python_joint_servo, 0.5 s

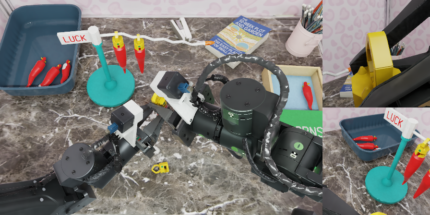R joints 51 65 52 -5 -3 -13, 235 11 287, 53 79 -32, 85 -50 18, 26. L joints -58 77 19 68 -14 3, 238 8 244, 72 -68 16, -69 -73 1, 26. Camera -2 3 716, 46 1 -89, 1 -100 0
right.servo_j([0.896, 1.133, 0.906, -0.092, -0.052, -0.225])
right.gripper.move(0.026)
left.servo_j([-1.010, 1.338, 0.337, 1.186, -0.242, 0.046])
left.gripper.move(0.026)

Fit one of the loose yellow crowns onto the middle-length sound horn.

right.servo_j([0.892, 1.126, 0.911, -0.082, -0.067, -0.224])
right.gripper.move(0.001)
left.servo_j([-1.008, 1.340, 0.345, 1.178, -0.258, 0.032])
left.gripper.move(0.000)
